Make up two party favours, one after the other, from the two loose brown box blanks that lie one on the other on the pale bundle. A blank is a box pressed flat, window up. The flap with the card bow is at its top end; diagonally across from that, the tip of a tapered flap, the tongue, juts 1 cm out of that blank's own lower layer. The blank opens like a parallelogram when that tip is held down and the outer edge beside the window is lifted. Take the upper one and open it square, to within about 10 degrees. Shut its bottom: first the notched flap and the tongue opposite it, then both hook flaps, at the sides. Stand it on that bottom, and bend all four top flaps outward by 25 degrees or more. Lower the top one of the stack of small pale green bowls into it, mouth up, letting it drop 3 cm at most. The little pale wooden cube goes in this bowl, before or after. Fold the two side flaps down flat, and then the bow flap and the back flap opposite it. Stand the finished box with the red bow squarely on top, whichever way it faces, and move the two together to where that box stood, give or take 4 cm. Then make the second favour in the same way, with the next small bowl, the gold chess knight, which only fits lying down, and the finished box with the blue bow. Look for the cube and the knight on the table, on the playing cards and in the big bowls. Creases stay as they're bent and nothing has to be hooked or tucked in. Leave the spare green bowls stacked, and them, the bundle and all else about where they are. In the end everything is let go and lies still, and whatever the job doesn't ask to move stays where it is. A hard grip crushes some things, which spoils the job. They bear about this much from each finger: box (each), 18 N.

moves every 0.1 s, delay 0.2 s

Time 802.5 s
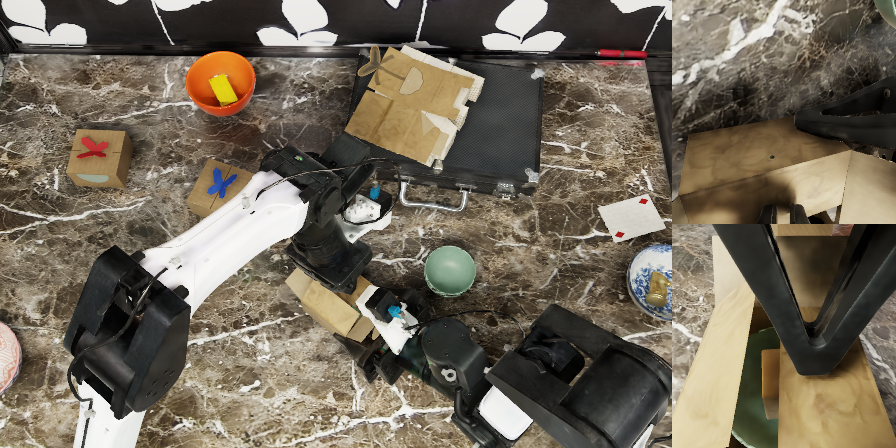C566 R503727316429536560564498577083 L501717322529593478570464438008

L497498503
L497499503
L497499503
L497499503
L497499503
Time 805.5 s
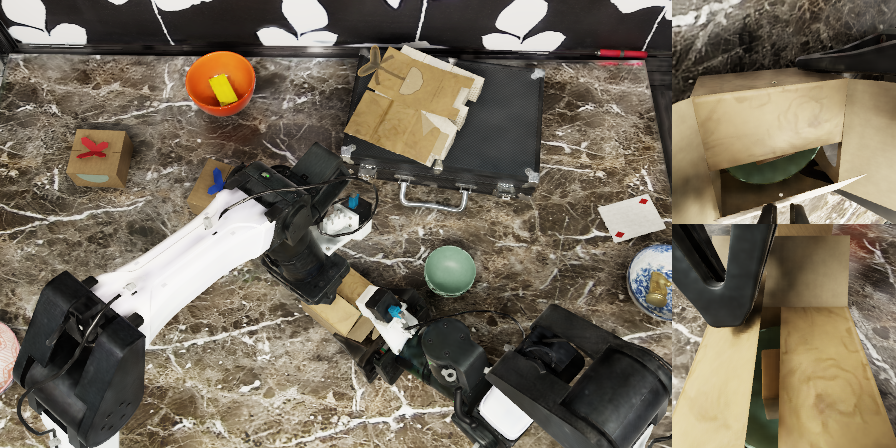C566 R503727316429536560564498577083 L494712317530594483569466436008

L503516497496500501500
L502515497495500501500
L502514496495500501500
L502514496495500501500
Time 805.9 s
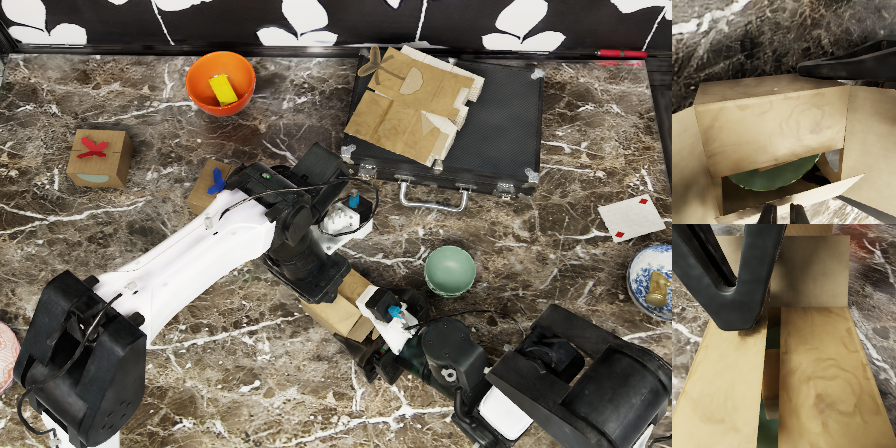C566 R503727316429536560564498577083 L495712318531594484569466436008

L502513496495500501500
L502511496496500501500
L502506497
L503501498
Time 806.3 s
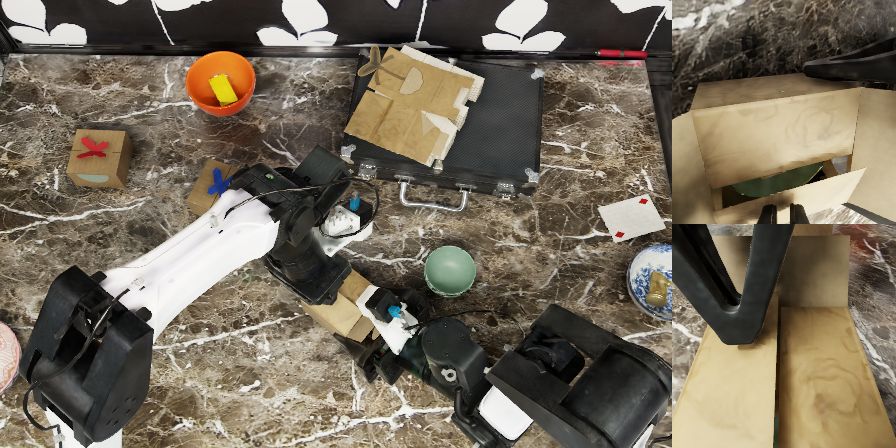C566 R503727316429536560564498577083 L495715318529594482569466436008

L503499498
L502499498
L502499499
hold
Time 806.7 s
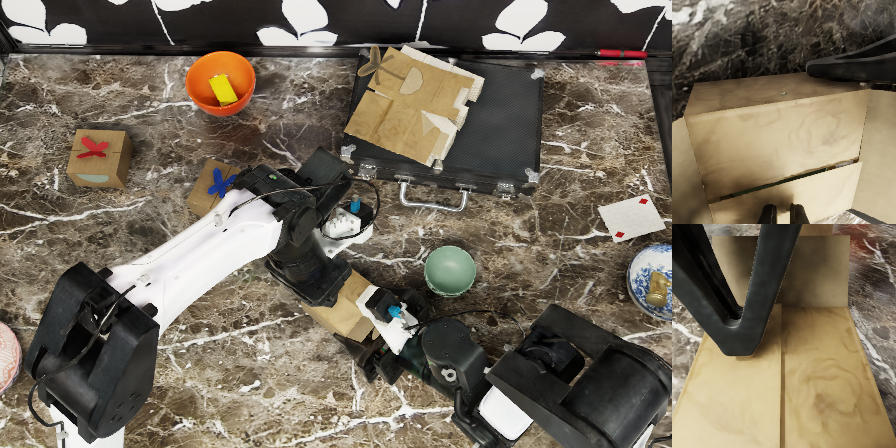C566 R503727316429536560564498577083 L495716317529594480569465437008

hold
L501491504501500499500
L501483507502499498500
L502467513505498496500
L501455518506497495500
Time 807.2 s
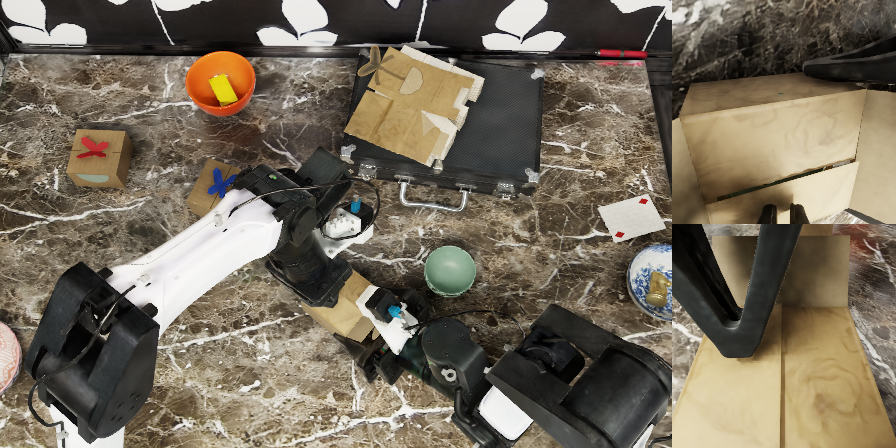C566 R503727316429536560564498577083 L495715317530593480569465437008

L488459524506497496500
L475466528504498497500
L474478519
L471486519
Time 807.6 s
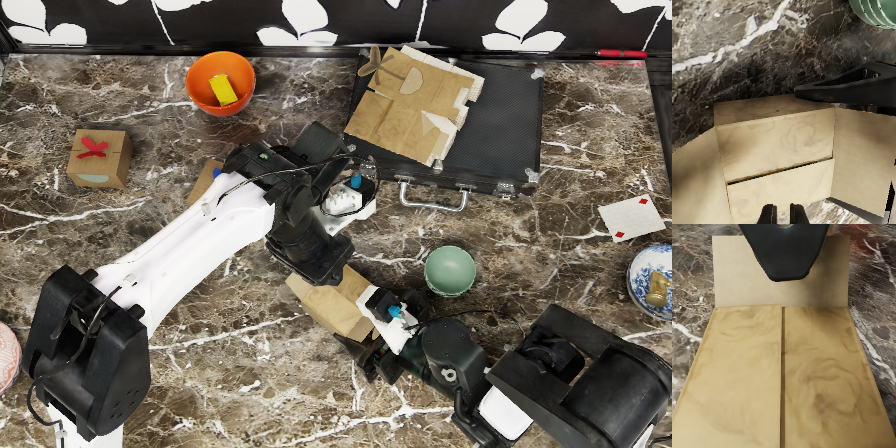C566 R503727316429536560564498577083 L496707324535593485569464437008

L471492518501503500500
L476495515500504500500
L480506513500503500500
L485514509501503500500
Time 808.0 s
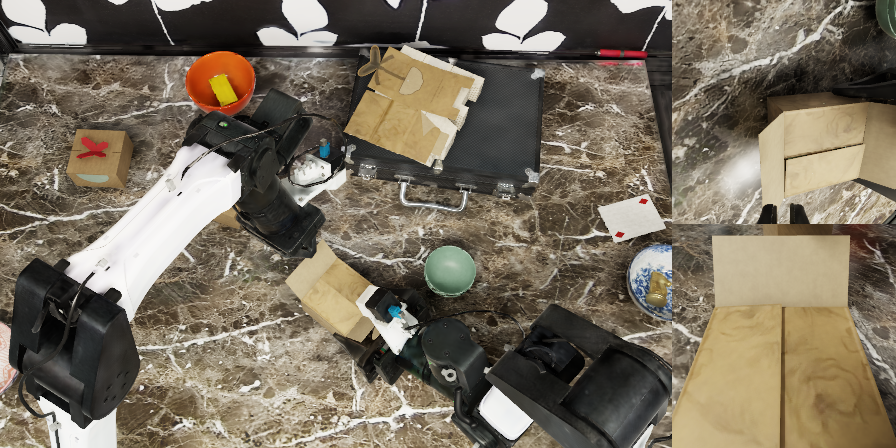C566 R503727316429536560564498577083 L487703332536593487571464439008

L493525504501503500500
L497534500501503500500
L503528498
L508518498502502499500
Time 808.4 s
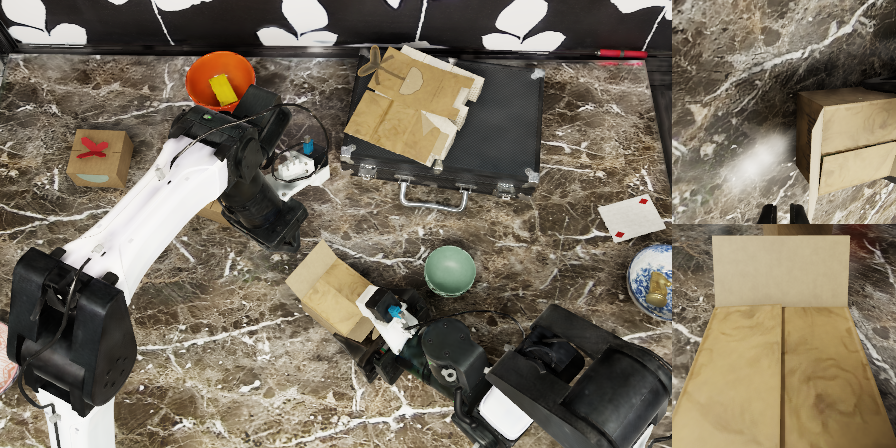C566 R503727316429536560564498577083 L482708333535593486570464439008

L516497495503502498500
L521483491503501498500
L527481482
L529481479
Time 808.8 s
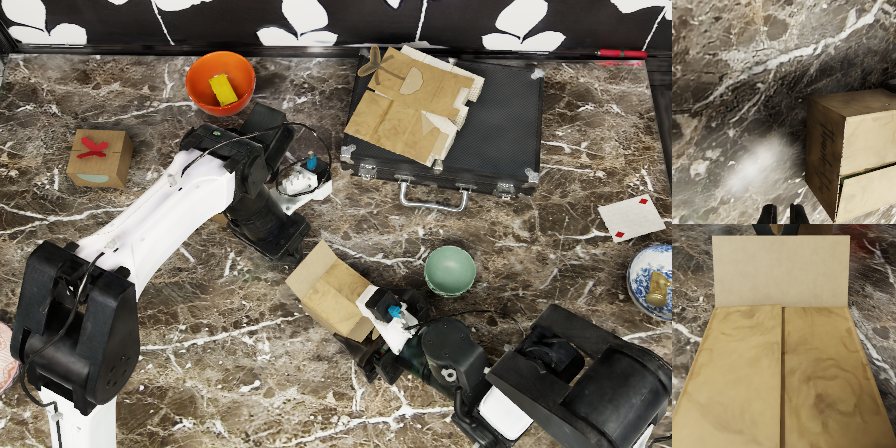C566 R503727316429536560564498577083 L484714332534593485570464438008

L520481485503499499500
L517485487504498498500
L514490490504498499500
L513493489503498499500
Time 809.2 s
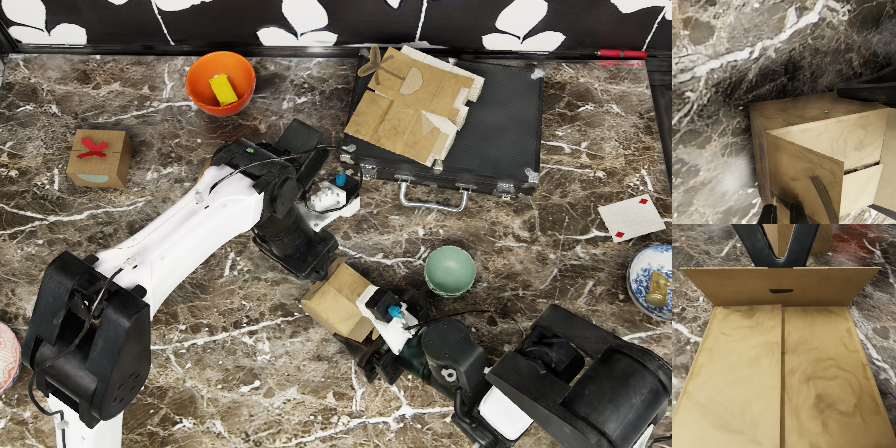C566 R503727316429536560564498577083 L492713325534593483568464437008

L513492492504499499500
L508489496504499499500
L503487500505498498500
L500490503505498498500
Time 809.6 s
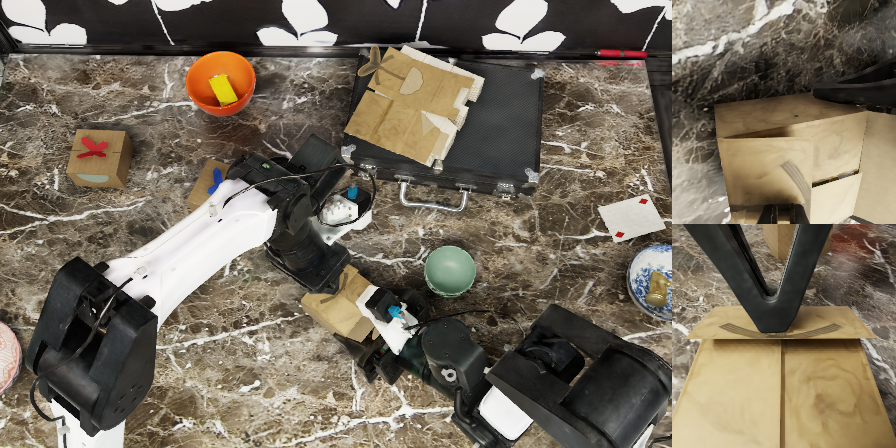C566 R503727316429536560564498577083 L496715321533593482569463438008

L498493504505499499500
L499492504504499499500
L499494504504500499500
L498496503504500499500
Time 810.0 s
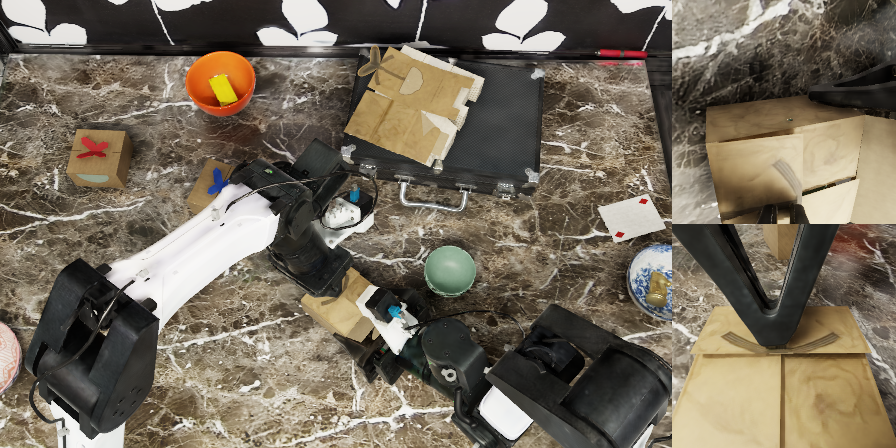C566 R503727316429536560564498577083 L496715321534592483569463438008

L498499503504500499500
L497501503504500499500
L498499503503500499500
L498499503503500500500
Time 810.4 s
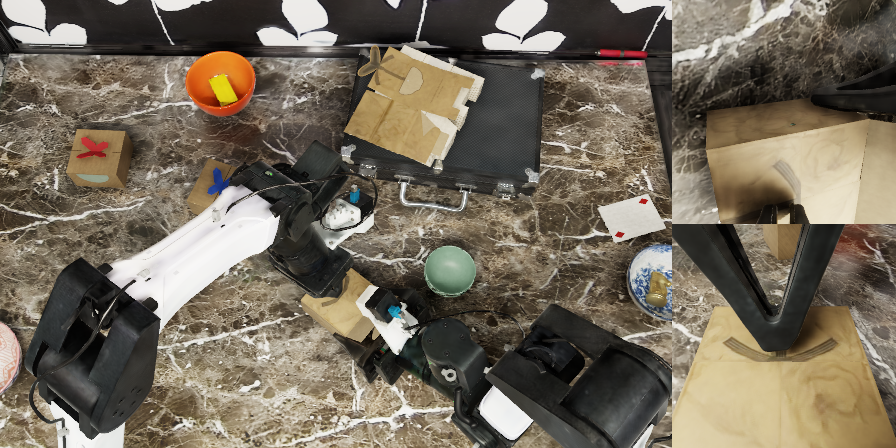C566 R503727316429536560564498577083 L496716321534592484569463438008

L498499503
L498499503
L498499503
L498499503
L498499503
L498499503
L498499503
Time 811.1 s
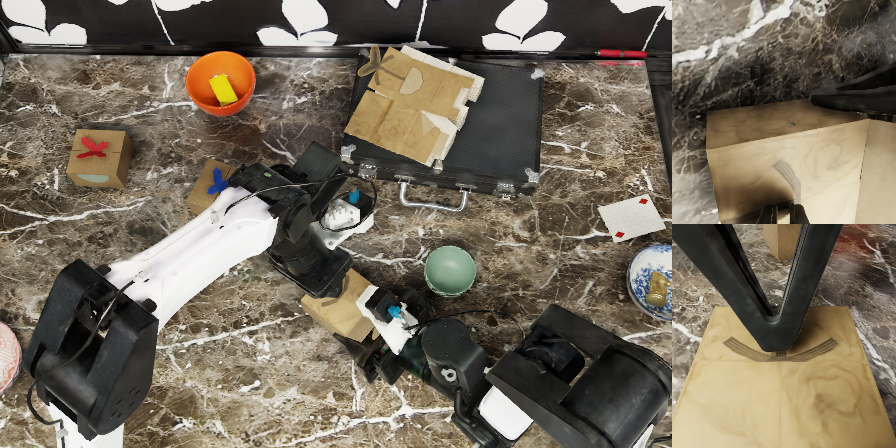C566 R503727316429536560564498577083 L496716321535592484569463438008

L498499503
L499499502
R500500500500500500510 L499499502
R500500500500500500510 L499499502
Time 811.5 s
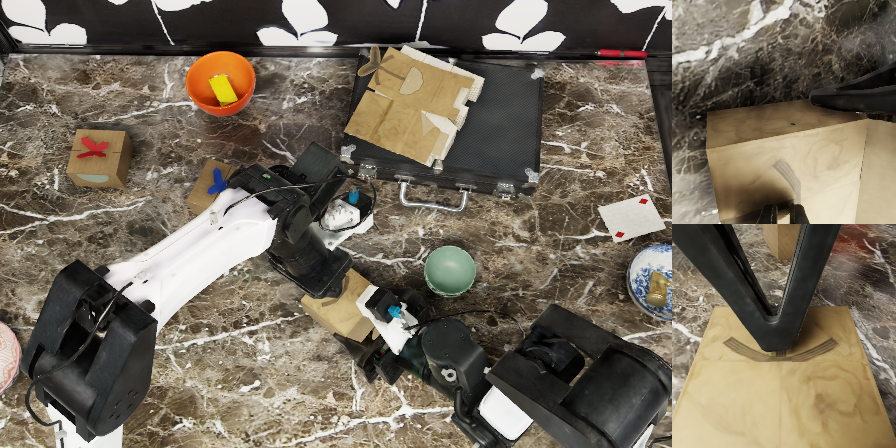C566 R503727316429536560564498577083 L496716321535592485569463437008

R500499500500500500507 L499499502
R500500500 L499499502
R500500500 L499499502
L499499502
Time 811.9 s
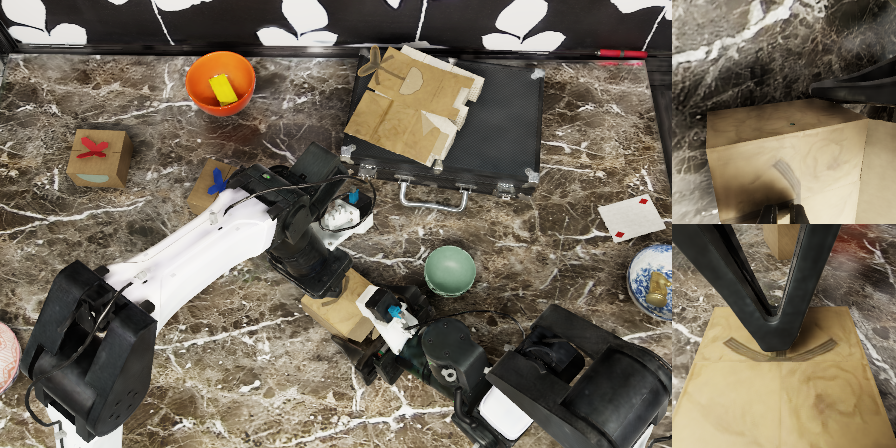C566 R503727316429536560564498577092 L496716321535592485569463437008

R505499497 L499499502
R511498493499500499500 L499499502
R519495486499500498500
R525492483498500497500
R522492485498500498495
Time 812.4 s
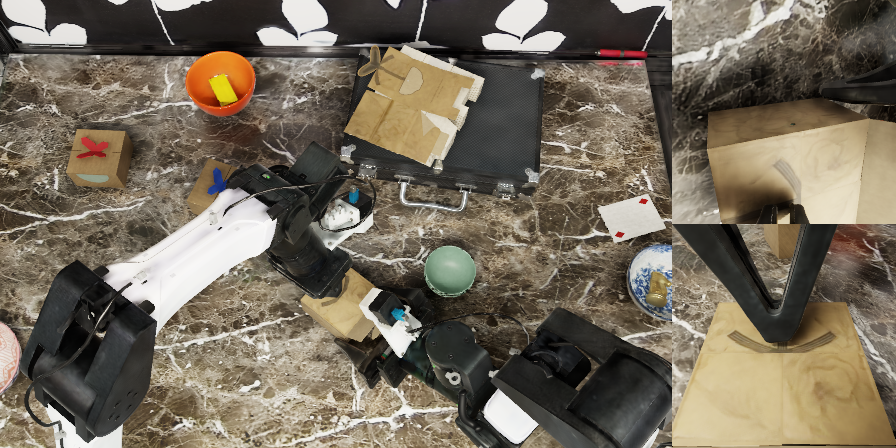C566 R505726314429536560564498577092 L496716321535592485569464437008

R518494488498500498495
R512499490498499497494
R510501491497499496494
R506498494498499497494
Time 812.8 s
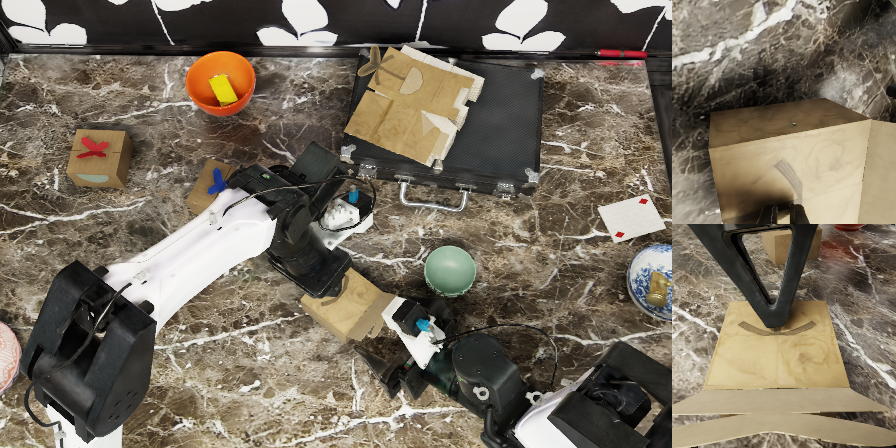C566 R511721310430536561565499576088 L496716321535593485569464437008

R504495496498499497494
R502495497498499497494
R501494499498499496494
R493495505498499496494
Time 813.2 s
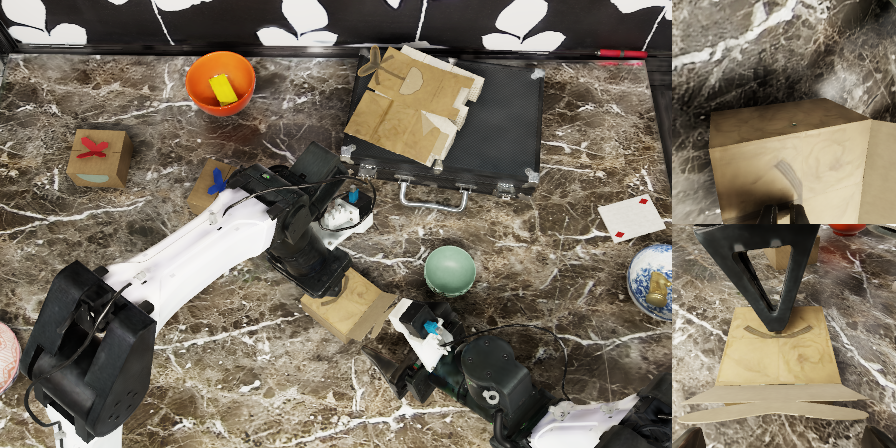C566 R513717309429535561565499576079 L496716321535593486569464437008

R485494511498499497494
R479493516498499497494
R478494517498499497494
R477500517498499497494
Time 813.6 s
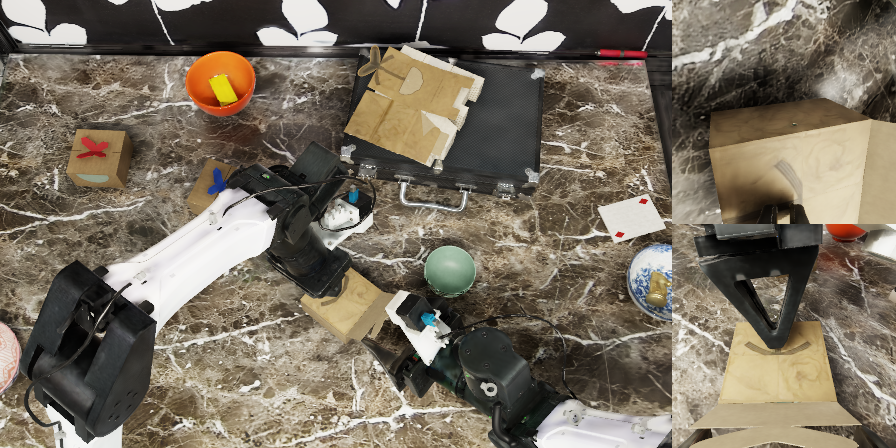C566 R511713311430536561565499576070 L496716321535593486569464437008

R476505516499499497494
R479512512499499498494 L497493500
R483514510499499498494 L493487499
R488513507501500500494 L488479498
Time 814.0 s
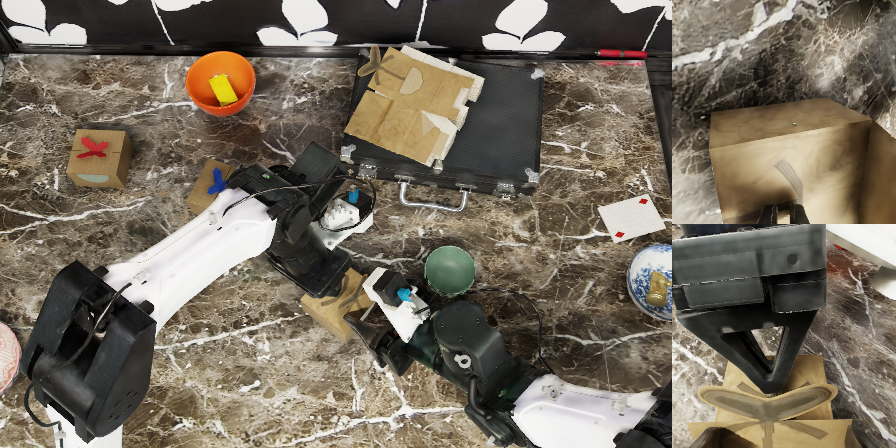C566 R505712316430538560565499576062 L496716321535593486569464437008

R489508507502500501494 L487473495
R490505505503500502494 L490470492498501498500
R492503504502500502494 L495476490497502497500
R493502503501500501494 L497481488496502497500
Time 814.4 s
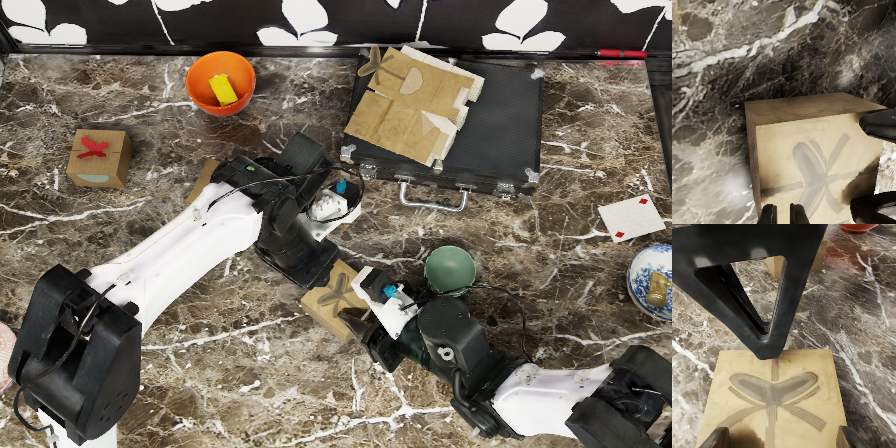C566 R503717318431540559565499576053 L492713324533594490570468437008

R494502501500499500494 L497485487495502498500
R495503500500499500494 L498484487495502498500
R495503500500499500494 L499482489496501497500
R495503501500499500494 L500482489497501497500
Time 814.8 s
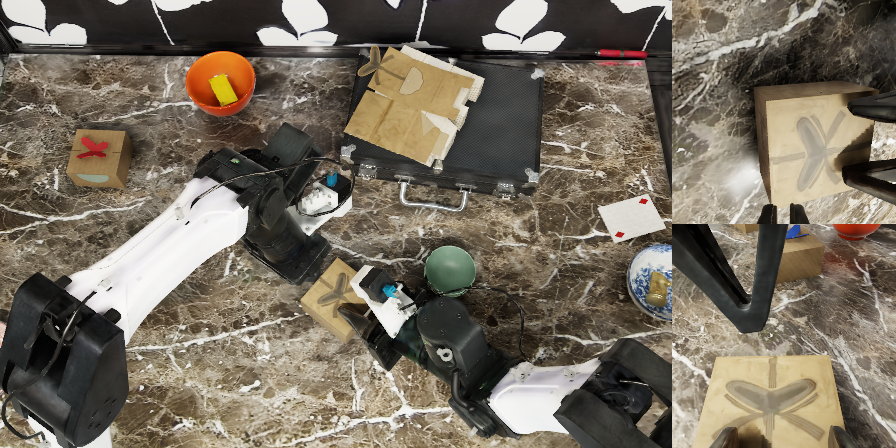C566 R502717319430539560565499576044 L489709324533594490570468436008

R495503500500499499494 L500482489497501497500
R497503500500499499494 L500483490496502497500
R499503499499500499494 L501485490496502497500
R501502500499500499494 L502488490496501497500
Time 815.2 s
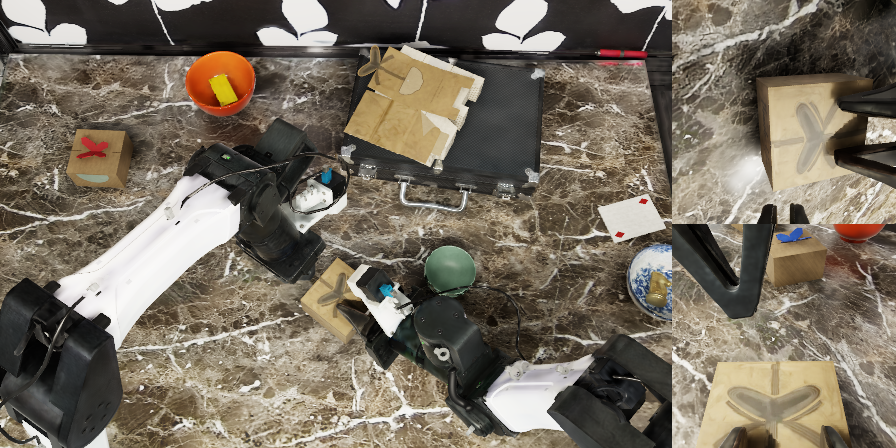C566 R501717319430538560565498576036 L487706324533594490570469436008

R501502500499500499494 L503491489496501497500
R502502500499500499494 L504492489496501497500
R502503500500501499494 L504492489496501497500
R502502500500501499494 L504492490496501497500
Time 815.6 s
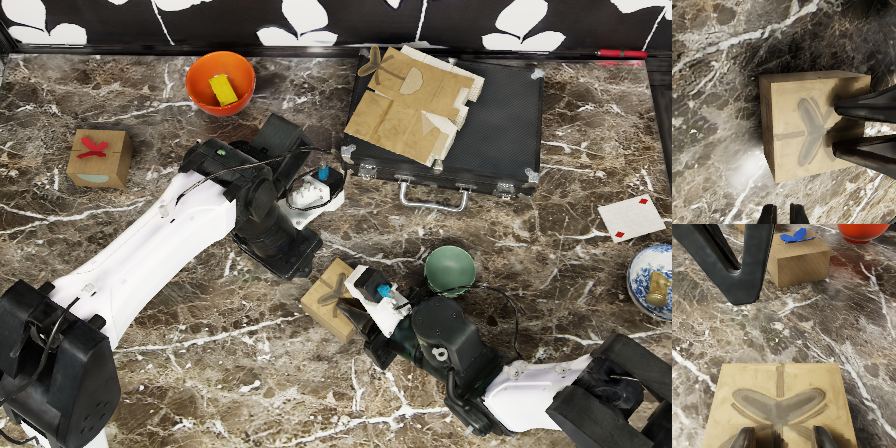C566 R500717319429538560564499577027 L487704324533594490570469436008

R502502501500501499494 L505493491497501497500
R503502501500501499494 L506494493497501497500
R503502501500501499495 L505496495498501497500
R503502501 L504498498
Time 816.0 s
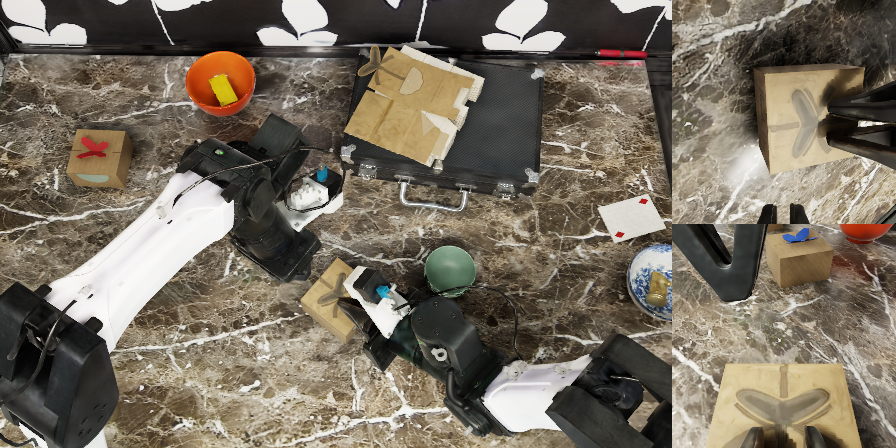C566 R500717318429538559563499577019 L486703323533594488570467437008

R502502501 L502500499
R502502501
R502502501
R502502500
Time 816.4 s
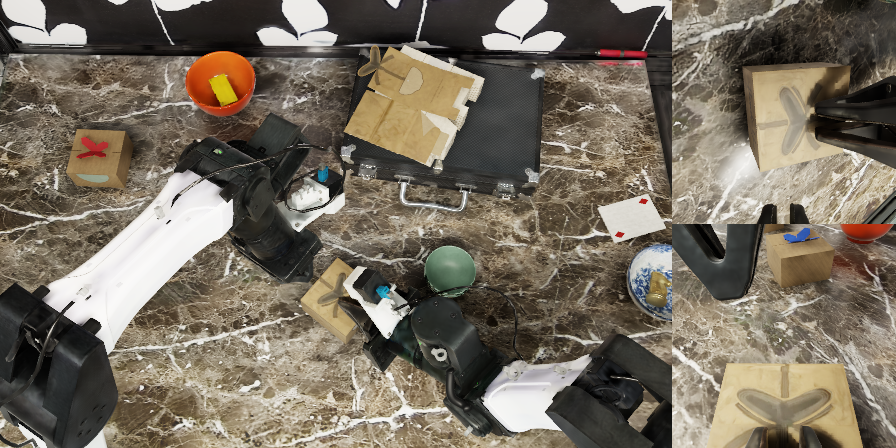C566 R500717318429538559563499577016 L487702322535593486569464437008

R502502500
R502502500
R502502500
R502502500
R502502500
R502502500
R501502500
R501502500
R501502500
R501502500
R501502500
R501502500
R506493496 L490500505503497500505
R511484492 L481500509506495500505
R522479483498500498507 L469499514510492501521
R526474478498498499508 L460499519513490501519
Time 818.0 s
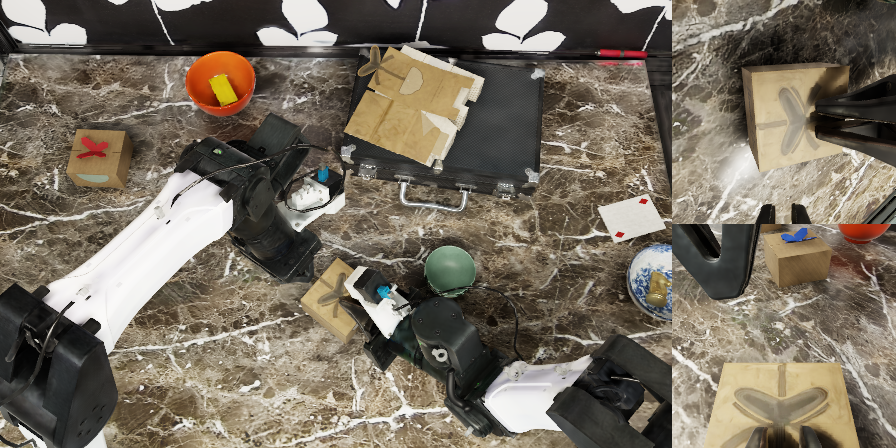C566 R501717318430539560564498577016 L487702322536592487569464437010

R523473478499497501505 L462499520514490501510
R521477477498496501508 L462501522515491501519
R520483474497495500508 L461501523515490501519
R517486475497495500500 L464502522514491502510
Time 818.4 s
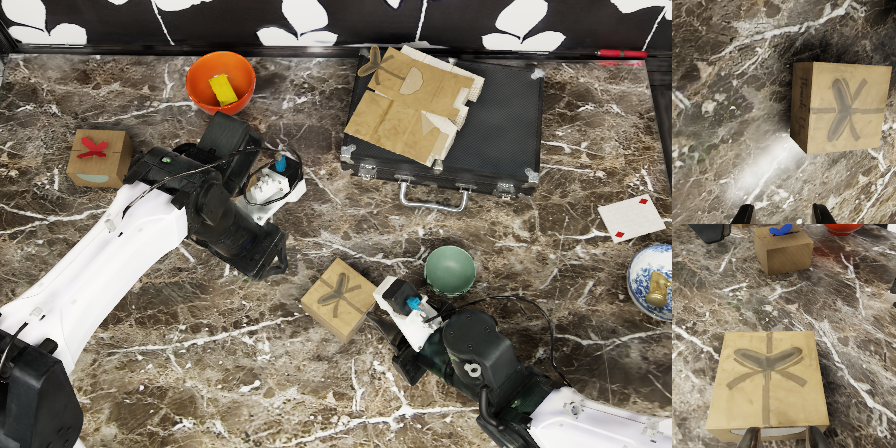C566 R511712312434542562567497574024 L476701326538593501575470441034

R516485476497494500507 L463501523515491502519
R516487476496494500506 L462500524516491502519
R514487477496494500500 L464501522515491501510
R505491481497493501500 L462500524515490501516
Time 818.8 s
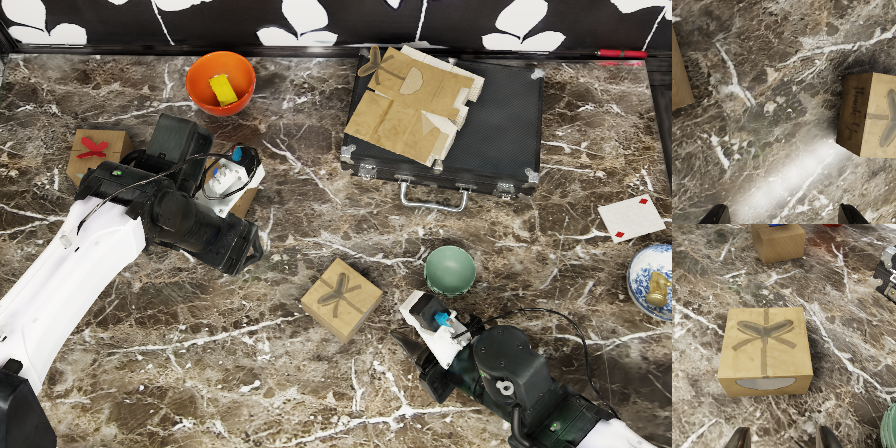C566 R519708307436545562568496573034 L464700332537592516581477446062

R498495486497493502500 L462501525516490501516
R493495491498493503500 L463501524516491502508
R492491493500494505500 L461502525516490502509
R490487495501494506500 L460502526517490502509
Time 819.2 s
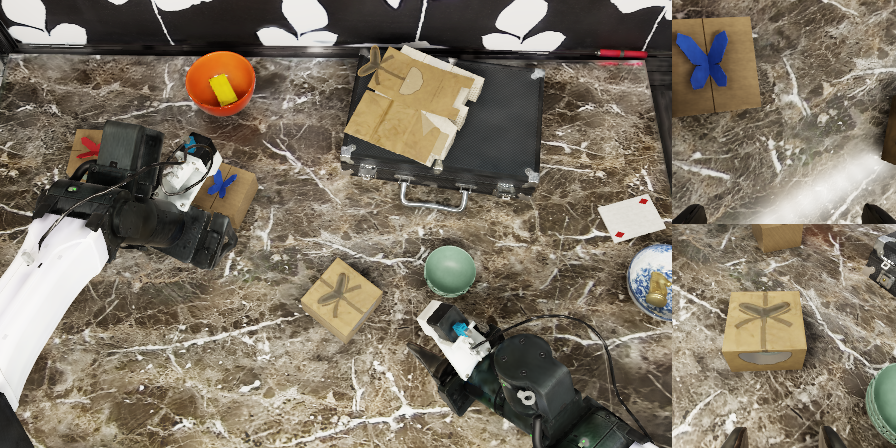C566 R524708303437549560568496574036 L453700337535588531586483452081

R489483496502494507500 L462502526517490502505
R490483497502495507500 L461504526517490502500
R491485499502496506500 L461503527518490502500
R493487500502498505500 L465502525517491501500
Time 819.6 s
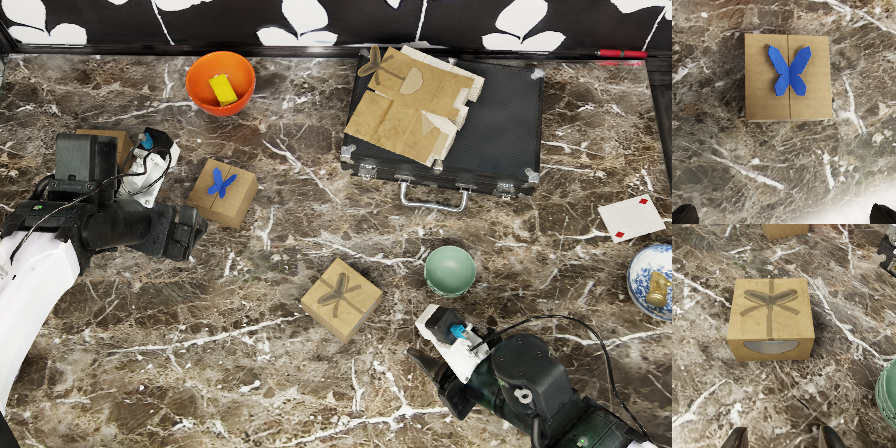C566 R523709301436551558566497575036 L441702343531584545591488460090

R495490502502499503500 L464502525518491501500
R497491503502500502500 L463501527519491501500
R498493503 L470501523516493501500
R498494502 L469503524516493501500
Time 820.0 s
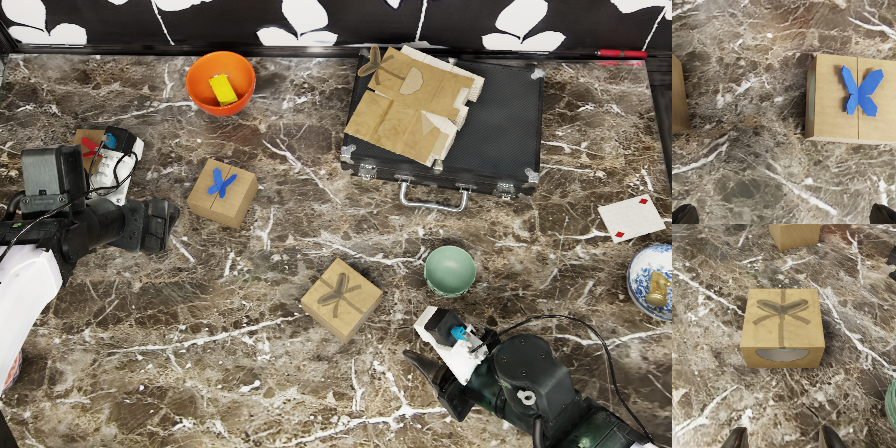C566 R522707301433548556563499577036 L430705348525577559595493469090

R499497501 L467506526516492500500
L473510520512494500500
L472510519512493500500
L475506519513494499500
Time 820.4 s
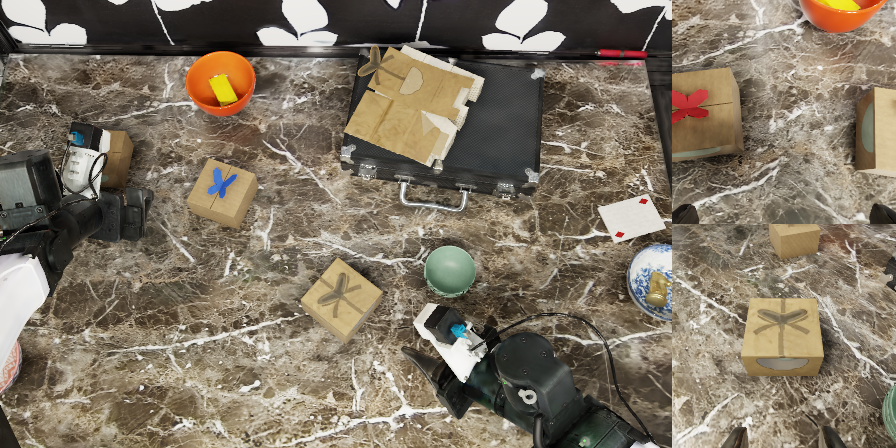C566 R521705301432547557563498577036 L420706354518568571597498477090

L474506518513494499500
L481506513510495499500
L485505511509496499500
L488504511508496499500
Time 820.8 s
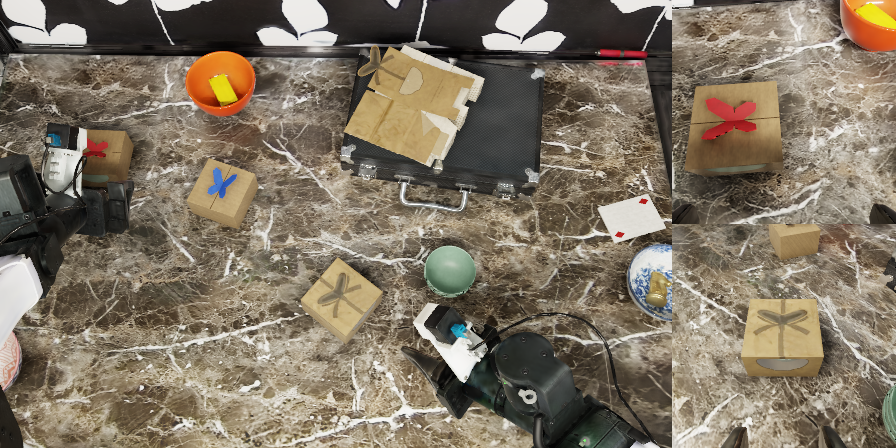C566 R521705301432547557563498577036 L412708359513562578599500483090

L486506510507496498500
L486508507506496498500
L488508506505496498500
L490508505505496498500
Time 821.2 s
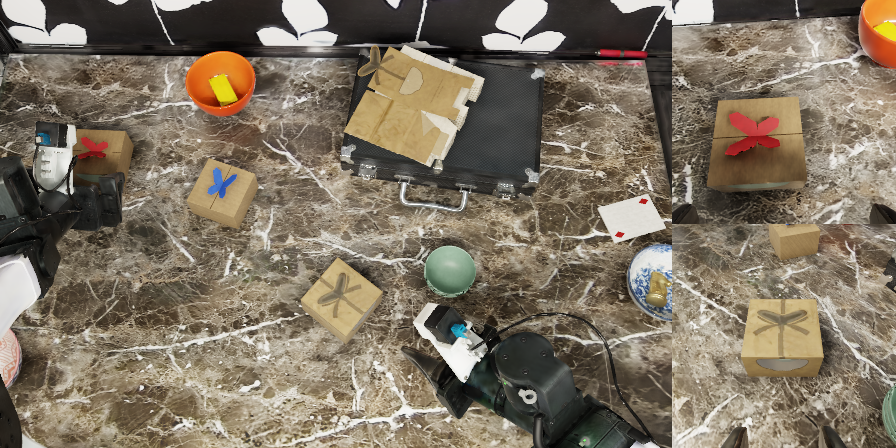C566 R521705301432547557563498577036 L408708362511557582599502486090

L491508505505496498500
L489509504505496498500
L491508503503497498500
L493507502503498498500
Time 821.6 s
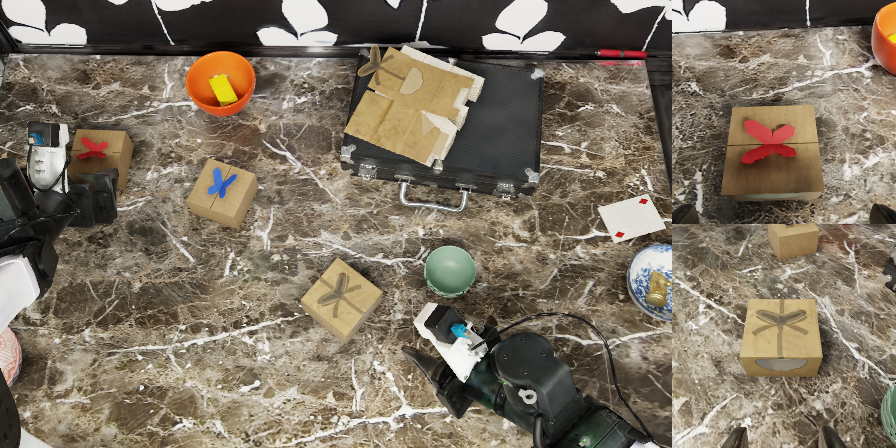C566 R521705301432547557564498577036 L406708363509553584599502488090

L497506501502498498500
L498506501502499498500
L498508500
L498508500
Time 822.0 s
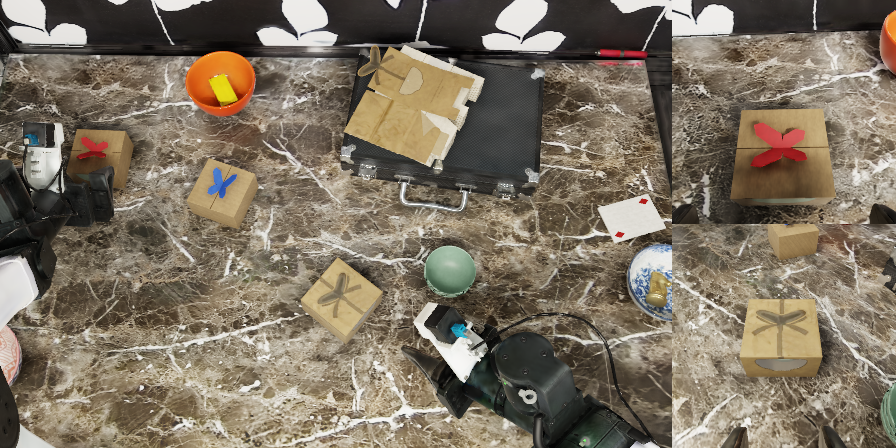C566 R521705301432547557564498577036 L404708364508552585599502490090

L498508499
L499505499
hold
hold
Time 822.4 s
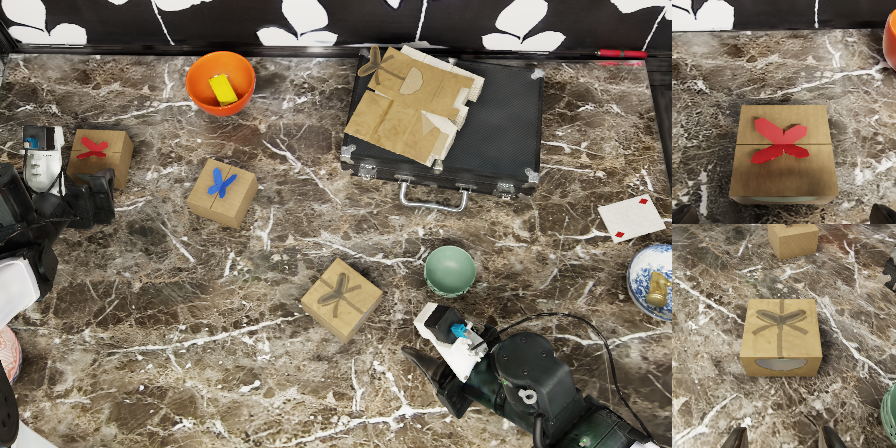C566 R521705301432547557564498577036 L404710364508551585600501490090

hold
hold
hold
hold
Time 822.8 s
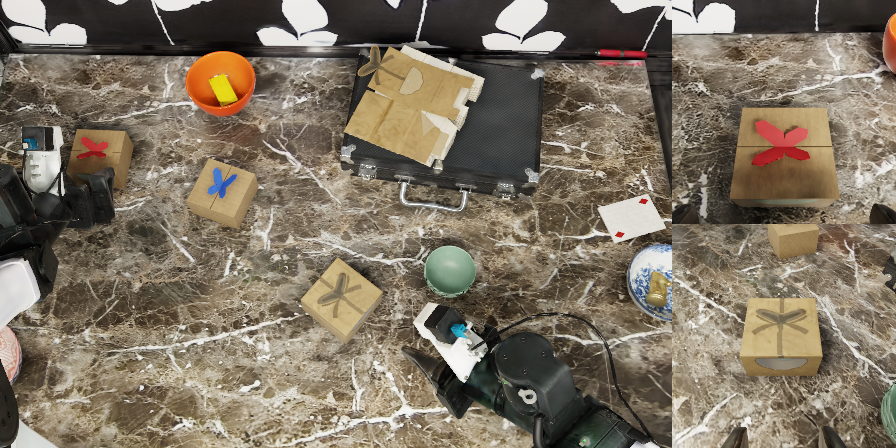C566 R521705301432547557564498577036 L404710364508550586600500491090

L500504500501500500500
L500507501502500500500
L501511501505500500500
L501511503508500500500
L501509504510500500500
L500504507512500501500
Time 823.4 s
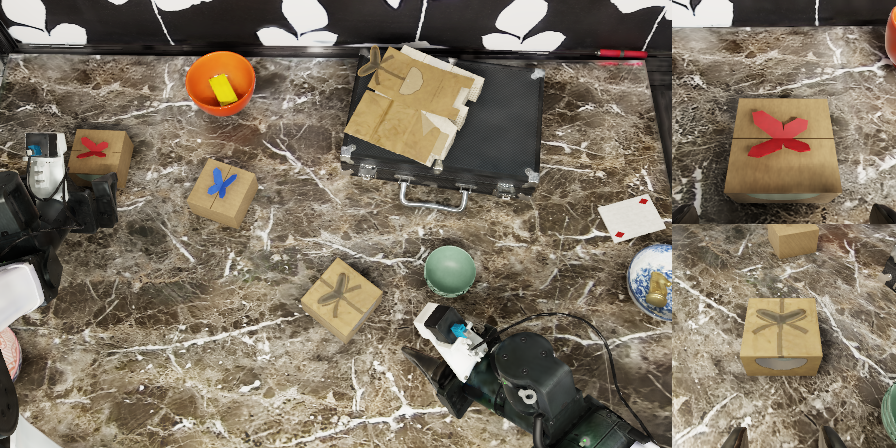C566 R521705301432547557564498577036 L404714363508550586600500491090

L499499510512500501500
L499497511512500501500
L499499516511500501500
L500502519510500501500
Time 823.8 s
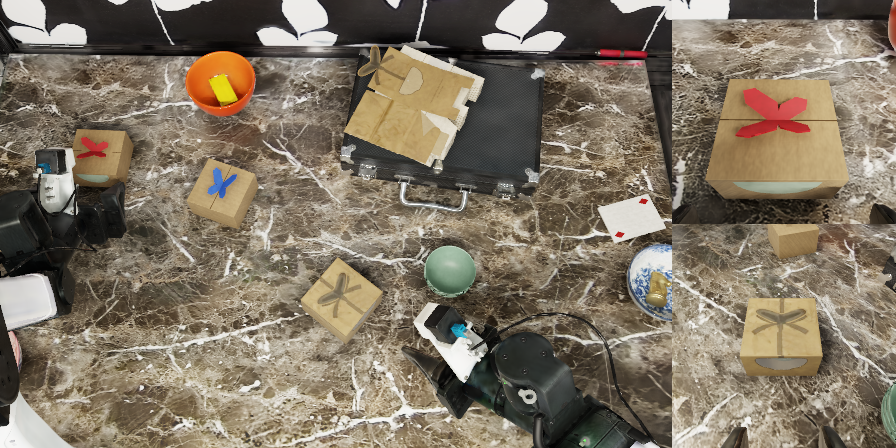C566 R521705301432547557564498577036 L405720364509544589600499491090

L500502522508501501500
L501497526507501502500
L500490527507500502500
L502488521506500502500
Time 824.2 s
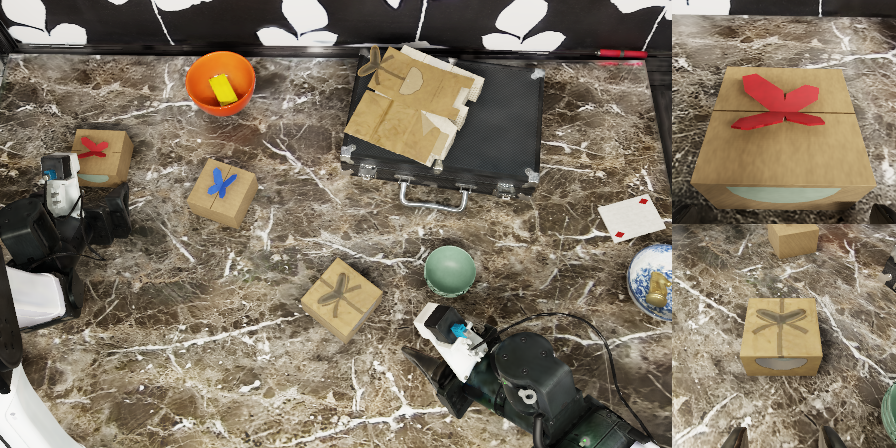C566 R521705301432547557564498577036 L404726366508541591600498491090

L502492517504500502500
L501496514
L500497516
L501498516
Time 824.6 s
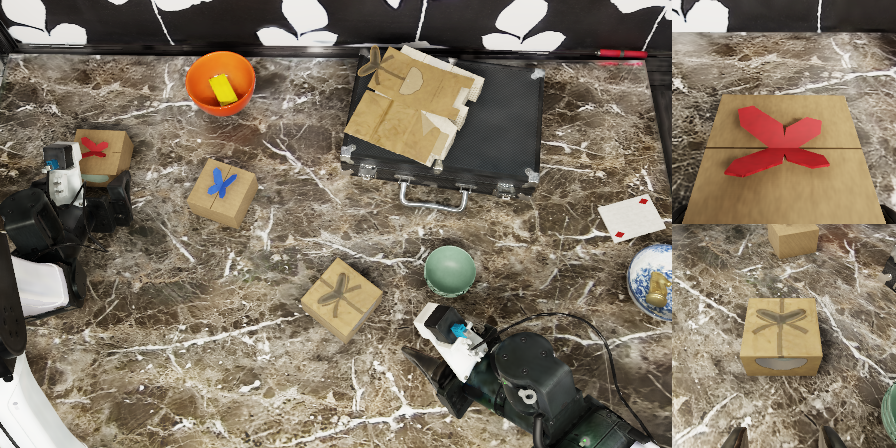C566 R521705301432547557564498577036 L404725371509537592600499490090

L501497516
L500498516
L500496513
L500496510
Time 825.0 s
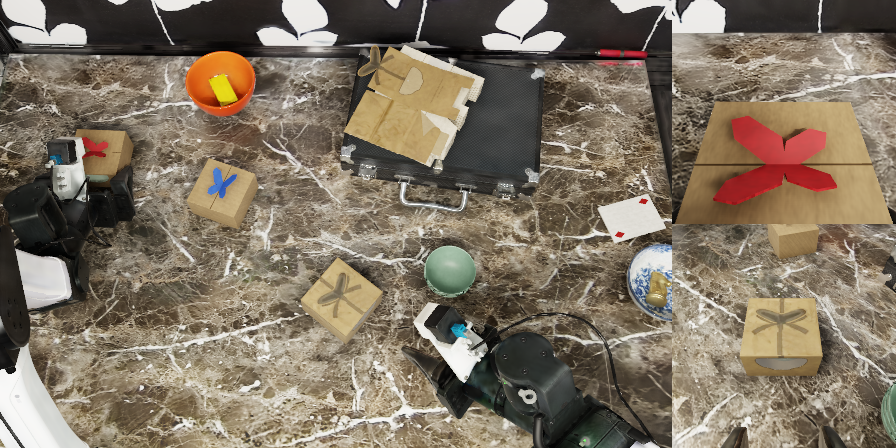C566 R521705301432547557564498577036 L405726374510537593599499490090

L500495507
L500495507
L500495507
L500495507
L500495506
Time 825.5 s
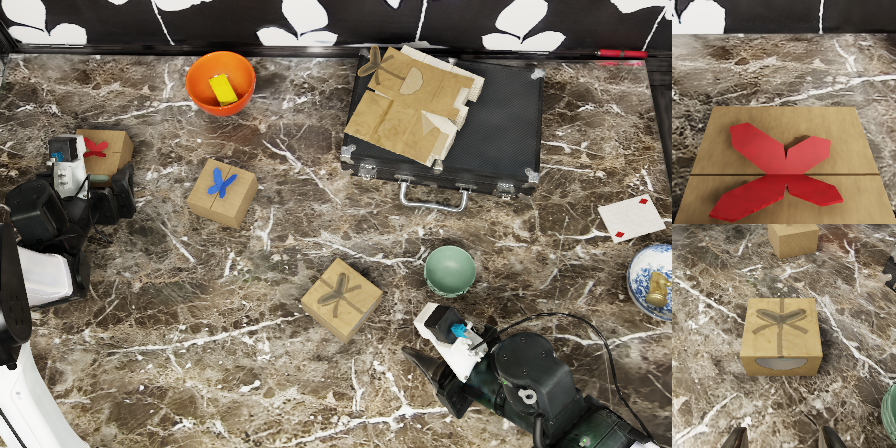C566 R521705301432547557564498577036 L405727375509537593600500490090

L500497504
L499499502
hold
hold
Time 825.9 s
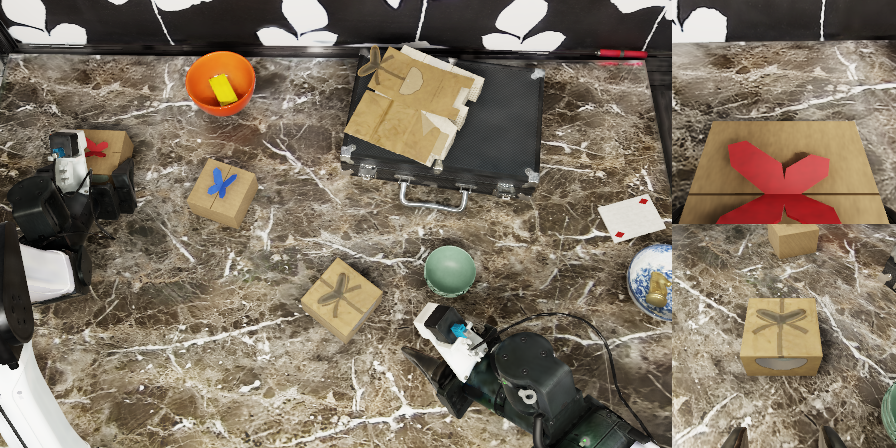C566 R521705301432547557564498577036 L405726377508535593600501491090

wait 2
L500499500500500499495
L500499500500500500495
L500499500500500500495
L501499500500501500495
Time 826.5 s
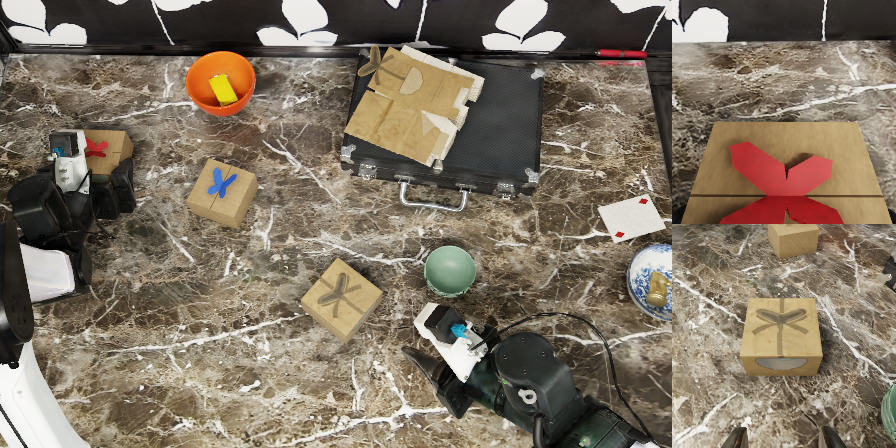C566 R521705301432547557564498577036 L405726377508535593600501491087

L500499500500501500495
L500499500500500500495
hold
hold
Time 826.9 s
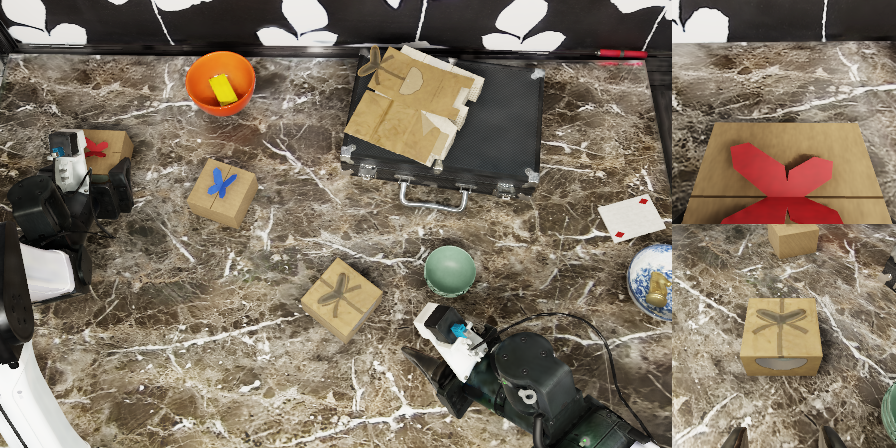C566 R521705301432547557564498577036 L405726377508535593600501491080

hold
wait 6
L500500499500500500495
L501500499500500500495
L501500499500500500495
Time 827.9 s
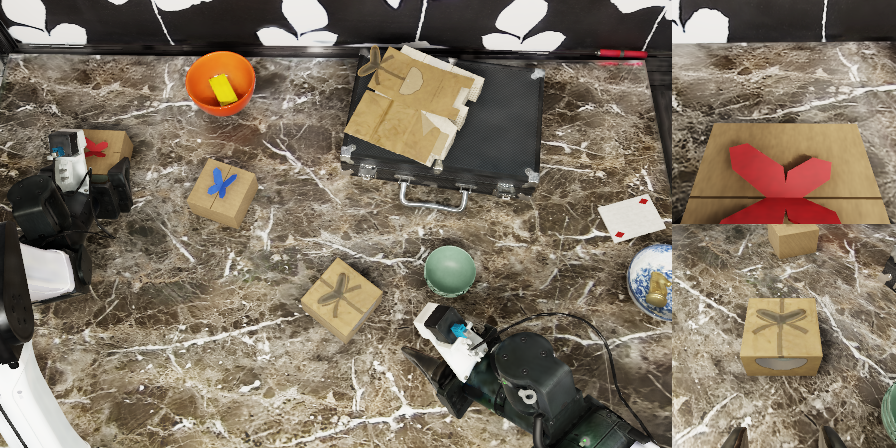C566 R521705301432547557564498577036 L405726377508535593600501491078

L500500499500500500495
L500500499500500500495
L501500500500500500508
hold
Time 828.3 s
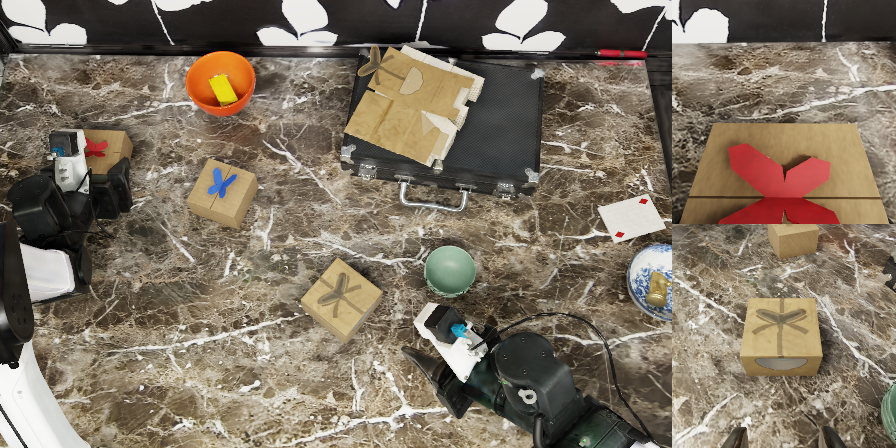C566 R521705301432547557564498577036 L405726377508535593600501491078

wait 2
L500488499
L500476499
L501456499
L502436500
